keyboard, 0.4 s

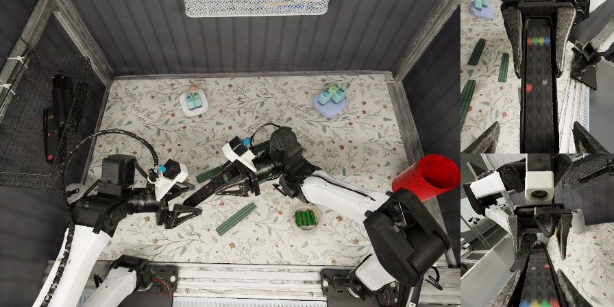R -70 627 212, -94 1 -35, -32 37 87, 35. L -134 647 183, 87 47 14, 32 -34 -89, 73. Camera 868, -6 90 43, 100 6 0

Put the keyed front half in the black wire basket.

R> x35
